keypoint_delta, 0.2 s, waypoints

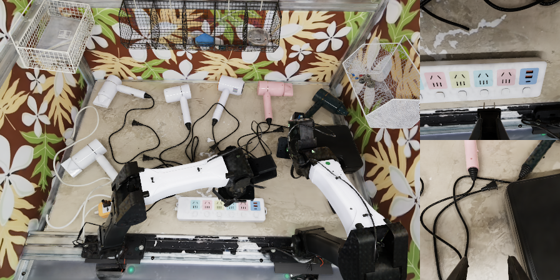R 264 759 434, 7 78 62, 99 3 -14, 41. L 74 768 253, 6 100 3, 100 -6 -4, 15. Camera 898, 0 86 52, 100 1 0

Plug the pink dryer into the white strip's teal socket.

R507486507517490517524488504 L500524501469502494499498492
